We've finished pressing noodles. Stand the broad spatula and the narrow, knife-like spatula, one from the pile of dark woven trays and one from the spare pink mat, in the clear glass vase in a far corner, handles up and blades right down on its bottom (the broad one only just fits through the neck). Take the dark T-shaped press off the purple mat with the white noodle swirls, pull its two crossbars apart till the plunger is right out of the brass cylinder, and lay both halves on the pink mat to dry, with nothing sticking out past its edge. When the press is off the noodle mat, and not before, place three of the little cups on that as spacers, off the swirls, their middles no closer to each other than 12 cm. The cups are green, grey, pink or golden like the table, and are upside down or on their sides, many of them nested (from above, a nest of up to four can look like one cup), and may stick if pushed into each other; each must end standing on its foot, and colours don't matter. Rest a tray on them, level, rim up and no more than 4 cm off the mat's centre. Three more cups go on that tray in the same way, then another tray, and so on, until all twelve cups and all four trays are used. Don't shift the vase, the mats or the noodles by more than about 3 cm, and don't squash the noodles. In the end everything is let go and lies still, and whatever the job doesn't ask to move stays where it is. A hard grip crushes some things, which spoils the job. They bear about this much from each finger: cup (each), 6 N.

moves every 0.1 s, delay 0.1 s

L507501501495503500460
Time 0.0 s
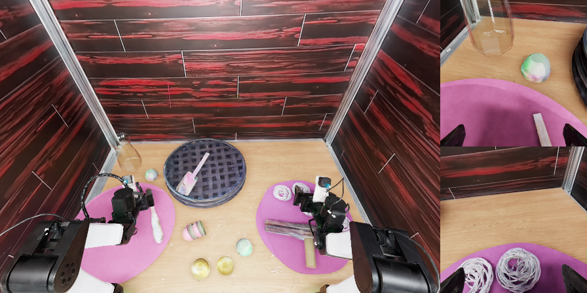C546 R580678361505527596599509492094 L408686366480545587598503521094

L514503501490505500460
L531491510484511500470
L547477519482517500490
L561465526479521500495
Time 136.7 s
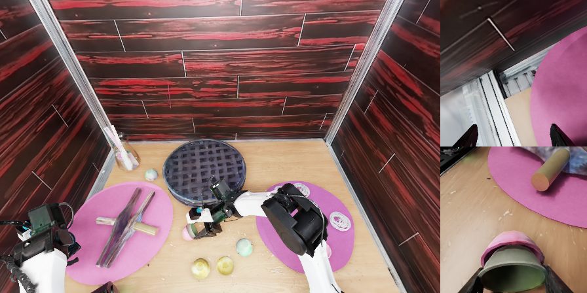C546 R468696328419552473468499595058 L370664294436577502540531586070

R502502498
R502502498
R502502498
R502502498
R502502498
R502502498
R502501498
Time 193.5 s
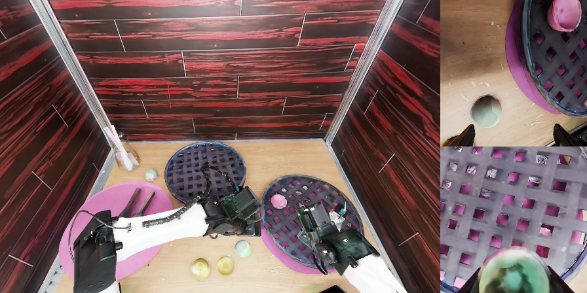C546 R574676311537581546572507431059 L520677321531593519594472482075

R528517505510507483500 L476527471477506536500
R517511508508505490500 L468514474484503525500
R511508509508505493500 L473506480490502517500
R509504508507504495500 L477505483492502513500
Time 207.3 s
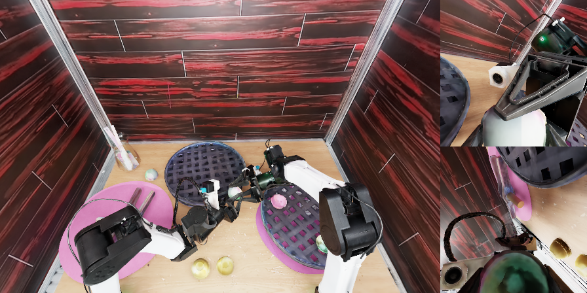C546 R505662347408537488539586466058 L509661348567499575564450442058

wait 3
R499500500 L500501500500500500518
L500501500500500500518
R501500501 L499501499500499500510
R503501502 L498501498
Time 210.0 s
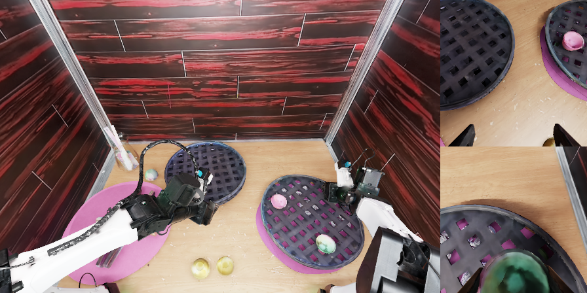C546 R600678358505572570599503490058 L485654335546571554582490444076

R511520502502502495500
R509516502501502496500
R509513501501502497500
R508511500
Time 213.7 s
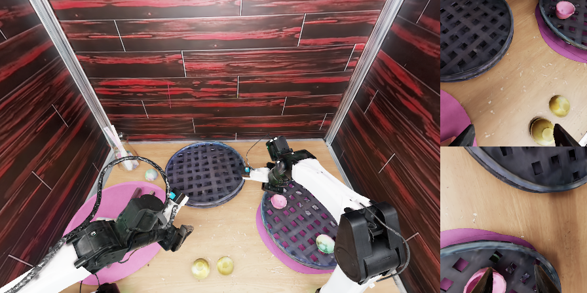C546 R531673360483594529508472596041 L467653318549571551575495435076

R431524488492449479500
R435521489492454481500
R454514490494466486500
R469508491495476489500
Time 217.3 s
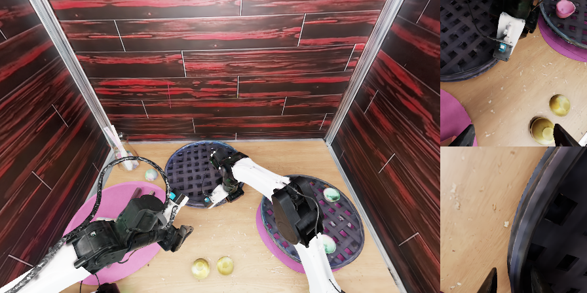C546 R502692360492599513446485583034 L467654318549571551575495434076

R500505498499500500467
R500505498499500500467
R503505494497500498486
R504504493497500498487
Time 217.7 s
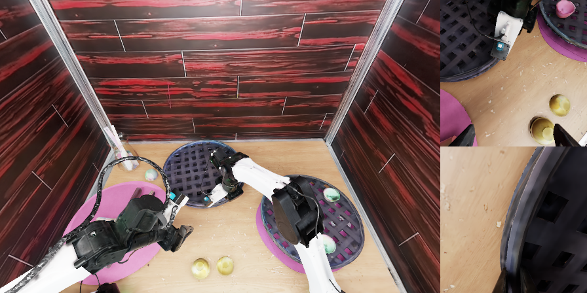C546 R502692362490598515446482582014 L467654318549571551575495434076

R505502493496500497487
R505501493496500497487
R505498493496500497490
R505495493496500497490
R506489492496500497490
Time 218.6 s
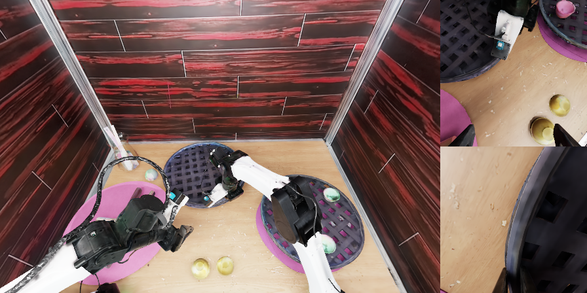C546 R502690360493599511446487583014 L467653318549571551575495434076

R500467500502500501490
R499473501503500501490
R498476504504500502490
R498477505504500502490
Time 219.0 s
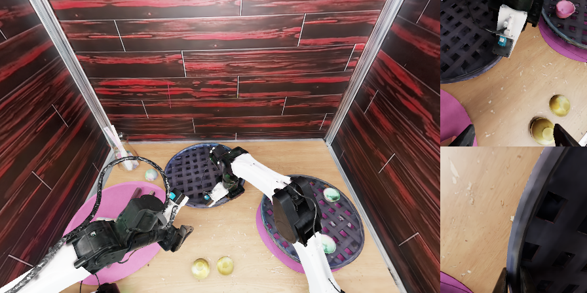C546 R503688359495600508446490583014 L467653318549571551575495434076

R498477505504500502490
R498478505505500503490
R498478505505500503490
R497480505505500503490
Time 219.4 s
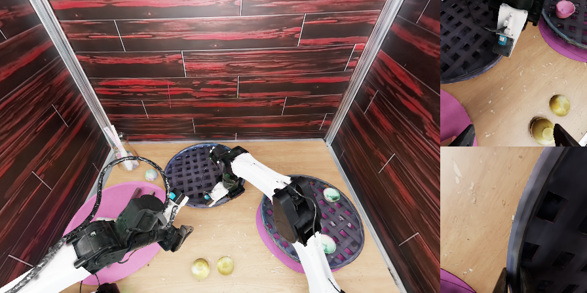C546 R503687359495600507445491583014 L467653318549571551575495434076

R497480505505500503490
R497482505505500503490
R498484505504500503490
R498487504504500502490
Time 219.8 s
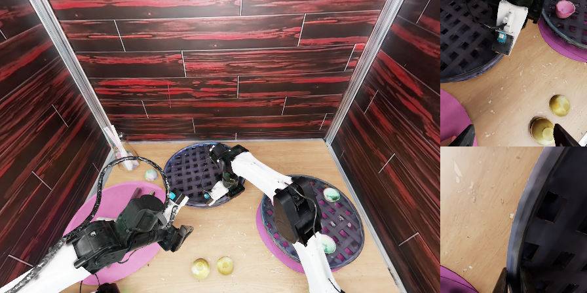C546 R503685359494599509445489583014 L467653318549571551575495434076

R498491503503500501490
R499497502
R500501502
R500502501
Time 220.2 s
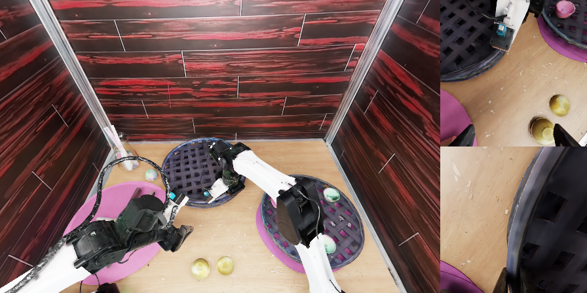C546 R503682360493599511446486583014 L467653318549571551575495434076

R500502501
R500502501
R500502501
R500503500
R500503500
R500503500
R500503500
R500503500
R500503500
R500503500
R502498498500502500490
R505493497500503501490
R513483490501508501490
R520474483501512502490
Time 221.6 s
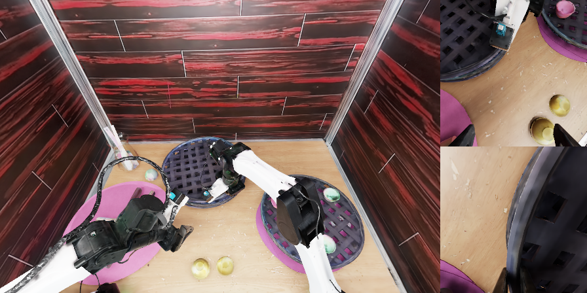C546 R503682360493599512447486583014 L467653318549571551575495434076

R530465471502518502490
R536461464503522503490
R545471454502527502490
R549482448501530501490
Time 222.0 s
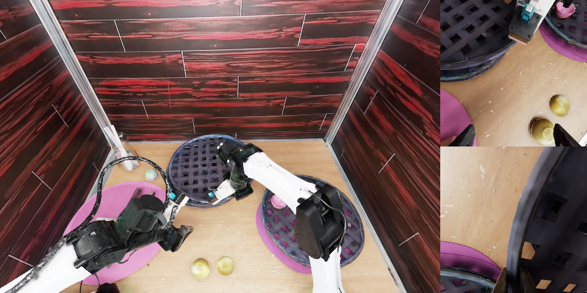C546 R512671348493599515461484591014 L467653318549571551575495434076

R551495445500533500490
R551500445500535500490
R552502446501536500490
R552502447501537499490
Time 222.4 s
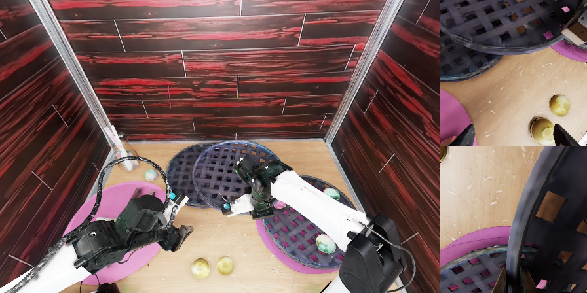C546 R528669327498599515490485598014 L467653318549571551575495434076

R555502448500538499490
R558503448499538498490
R559506452498536497490
R559507456497534495490
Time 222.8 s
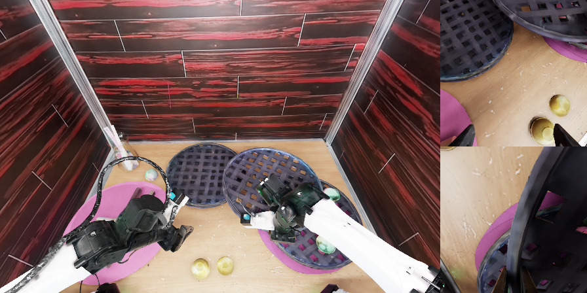C546 R542668311500599517525483595014 L467653318549571551575495434076

R550510466497528495490
R542512472497523495490
R529515481497516495490
R520516488497510495490
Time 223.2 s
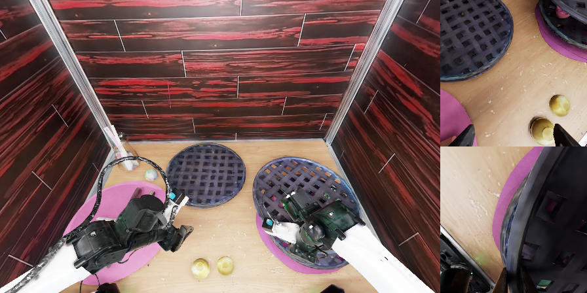C546 R554669302504599516548484586014 L467653318549571551575495434076

R513518493497506495490
R510519496498504495490
R508518499500503496490
R507517501501502496490
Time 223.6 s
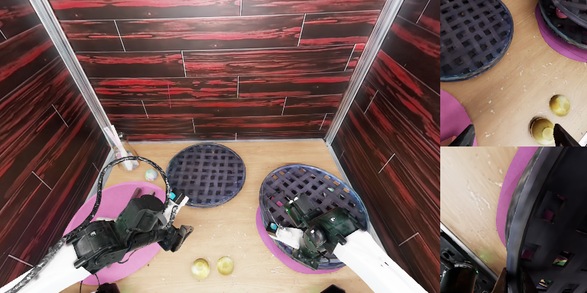C546 R555674300505599513550486585014 L467653318549571551575495434076

R507517501501502497490
R507517501501502496490
R507514500500502496490
R507512500500502496490
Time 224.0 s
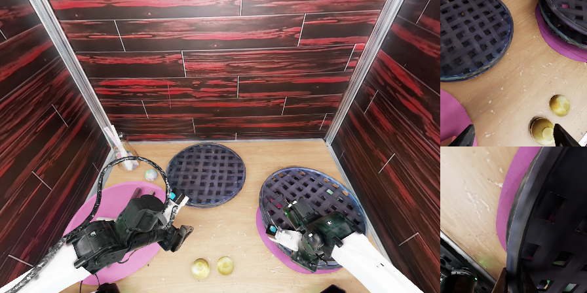C546 R555678300505599513551486585014 L467653318549571551575495434076

R507510500500502496490
R507510499500502496490
R508508499500502496490
R508507499500502496490
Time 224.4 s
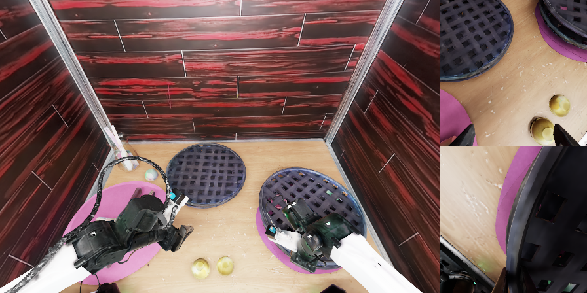C546 R555679300505599513551486585014 L467653318549571551575495434076

R508506499500502496490
R508505499500502496490
R508505498500501496490
R507504498499501496490
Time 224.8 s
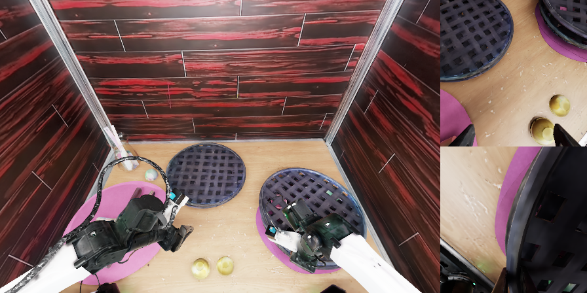C546 R556679300506599514551485585014 L467653318549571551575495434076

R505503499500501497520
R503501500500501498520
R502499499499501499517
R500498495
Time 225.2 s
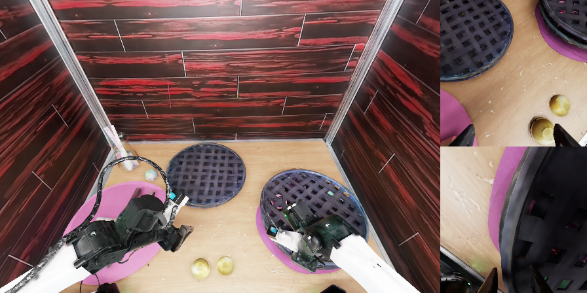C546 R558680301510598516551481584033 L467653318549571551575495434076

R499499494497500501500
R498499494496499501500
R498499494496499502500
R497499494496499502500
R497499494496499502500
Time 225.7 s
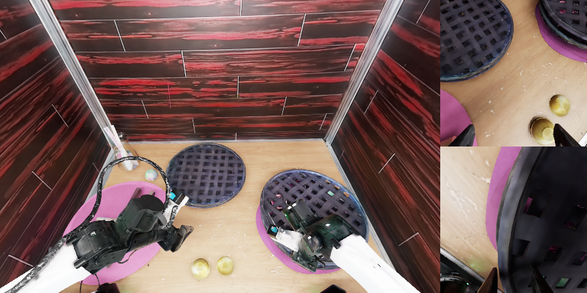C546 R558680301511598516552481583033 L467653318549571551575495434076

R497499494497499501500
R497499496497499501500
R497499497
R497499499
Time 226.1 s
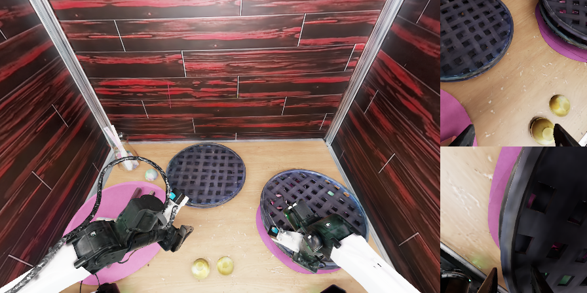C546 R558679300511598514552482584033 L467653318549571551575495434076

R498500499
hold
hold
hold
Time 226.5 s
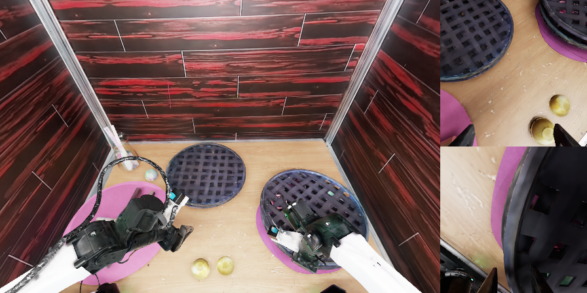C546 R558679300510599513552484584033 L467653318549571551575495434076

R500498499 L501507495496502504500
R500496499 L502514490493504508500
R501490498 L506528479485510517500
R501484499 L508535471480514523500
R501481499 L512540463475518529500
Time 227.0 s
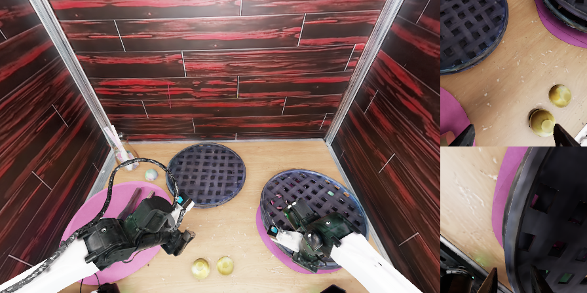C546 R558677300510599513552484584033 L469661314541582539571498430076

R501481499 L513545457472520534500
R501486498 L512543457473520533500
R501490498 L509538459475518532500
R502496498 L503525468482513524500
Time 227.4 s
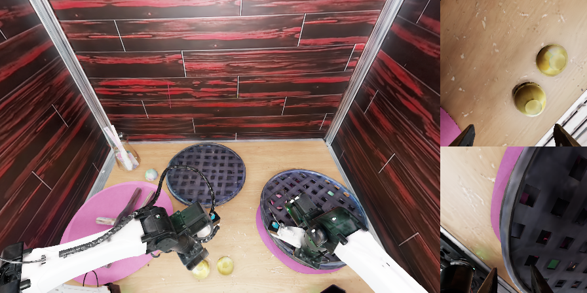C546 R557671300509599514551483584033 L477677303514598511555501416076

R502498498 L500514476487509517500
R502500499 L495504485491505510500
L493499490494502506500
L493497492495501504500
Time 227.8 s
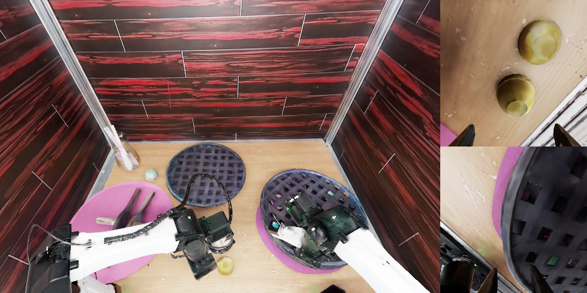C546 R557671300510599513551484584033 L479681299503600503548501413076

L493497493496501504500
L494497493496501503500
L494497494496501503500
L495498494497500503500
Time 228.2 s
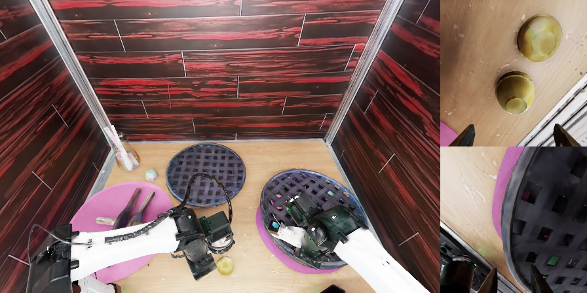C546 R557671300510599513551484584033 L478681299502600501548500412076

L496499496498500502500
L497500497
hold
hold
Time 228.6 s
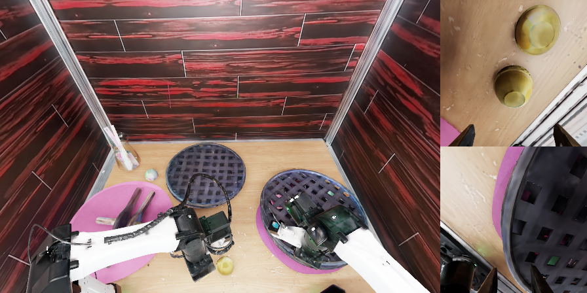C546 R557671300510599513551484584033 L477680298500600500548500412076

hold
hold
R493499502498506506540 L503505502
R486497505495511511540 L504509503501500498500
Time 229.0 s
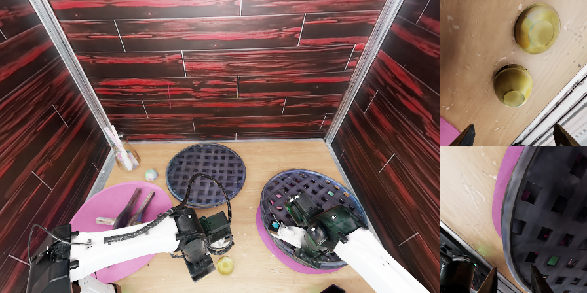C546 R557671300509599513552484584052 L477680297500600499548500412076

R474492515489522520524 L504520503
R465488523485531527500 L504530503
R458484531481536532500 L502537502
R454482533480538535500 L502538503
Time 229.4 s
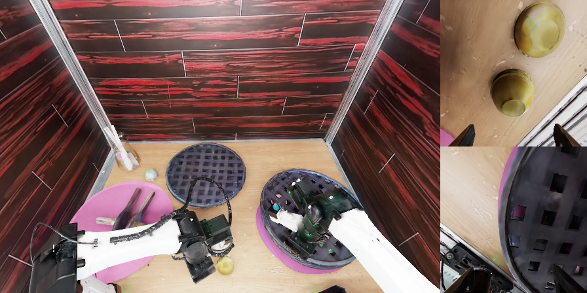C546 R551668309491600501574506567076 L477687297499600499548500412076

R451477535479537537500 L503533504
R449476536477536539500 L503528504501500498500
R448478538474534541500 L503521504
R446479540471533543500 L501516503
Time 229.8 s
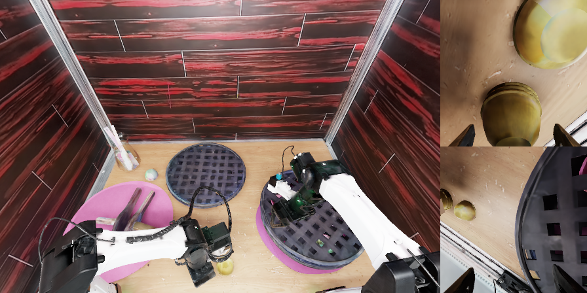C546 R539662323457590493584543532076 L477696297499600499547499412076

R446481544468530544500 L500510502
R445482548466528546500 L499507502
R450485548467523542500 L499505502
R455487546469519539500 L498505501
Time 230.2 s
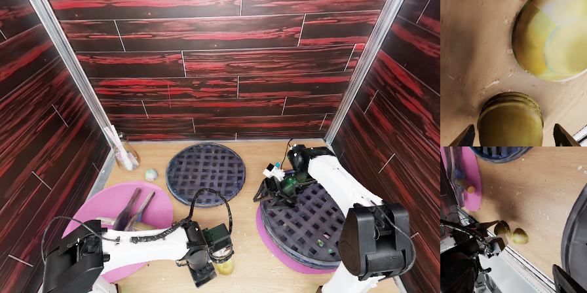C546 R525661338423563487564576489076 L477697297500600499547499412076

R466488535477513530500 L497505501
R475489525484508522500 L497505501
R484489513491504515500 L497504500500500501482
R489489507496502510500 L499502501500499501482
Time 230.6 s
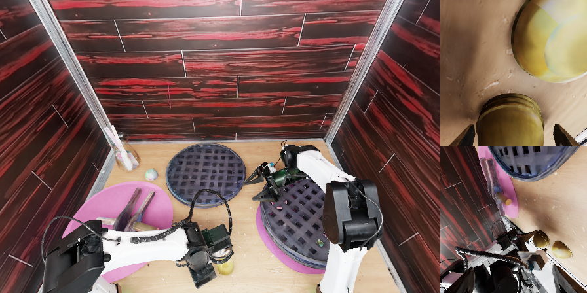C546 R519661348411543487545584469076 L477698297500600499547499412072

R492493501497501507500 L499501501500499500490
R493495500498501505500
R494496499499500505500
R494497499499500504500
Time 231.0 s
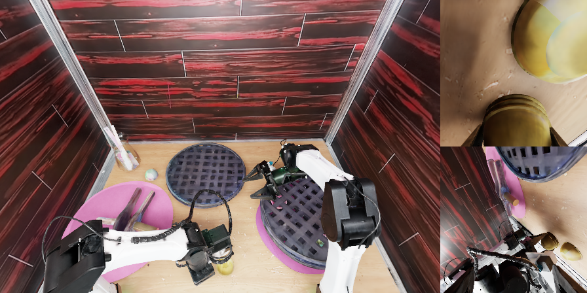C546 R518659349409539488540585466076 L477699297500600499547499412059

R495498498499499503500
R497500498
R499501498
R500502499
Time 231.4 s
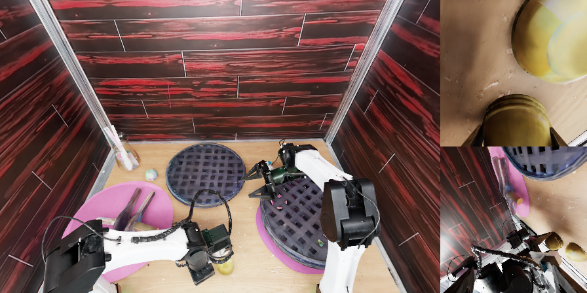C546 R517658349408536487538586466076 L477699297500600499547499412059

R500503499
R500503499
R501503499
R501503499
R500502499
hold
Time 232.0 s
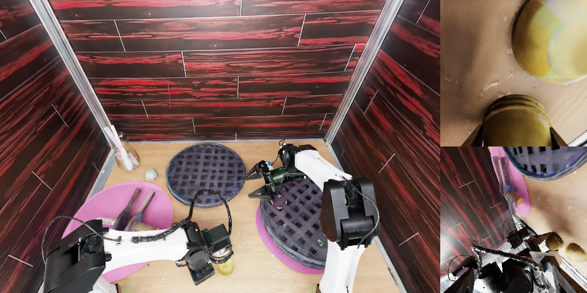C546 R517658349408536487538586466076 L477699297500600499547499412059

L499496500
L498492499500500501500
L496485499499500502500
L497477499
L497466499
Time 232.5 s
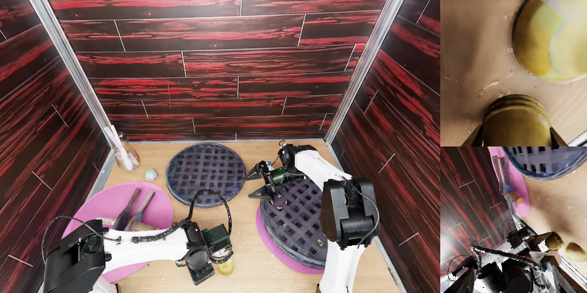C546 R517658349408536487538586466076 L476698297498600498548499412059

L502457500
L504456502501500498500
L504461501501500498500
L500473499
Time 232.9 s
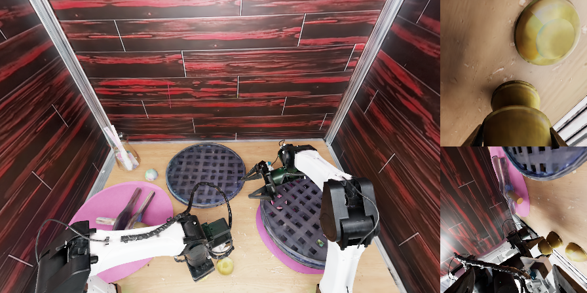C546 R517658349408536487538586466076 L477688298500600499548499412059

L499482498
L499487498
L502487499
L503487500
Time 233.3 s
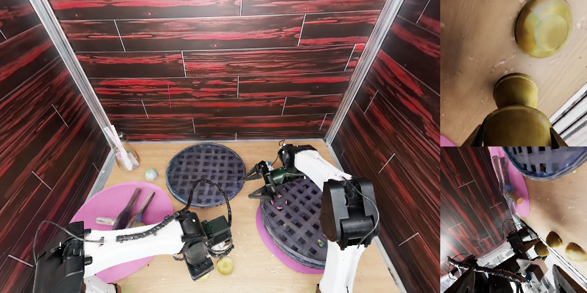C546 R517658349408536487538586466076 L476687297498600498548499412059

L504487500
L504489500
L503493500
L501497499
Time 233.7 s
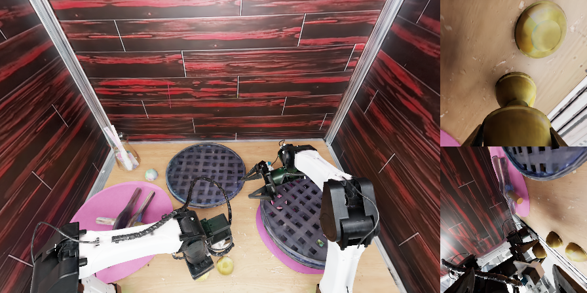C546 R517658349408536487538586466076 L477684298500600499548499412059

hold
hold
hold
hold
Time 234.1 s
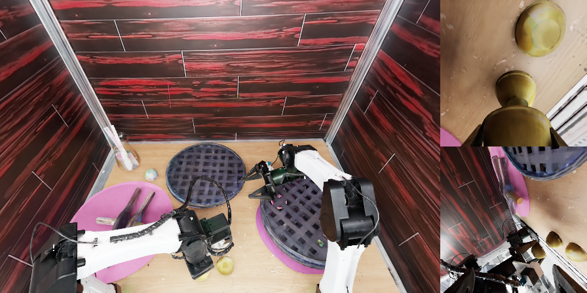C546 R517658349408536487538586466076 L477684298500600499548499412059

L508497509505497494500
L514494517509493488500
L525485533518487475500
L532479547524481465500
L536473559529476456500
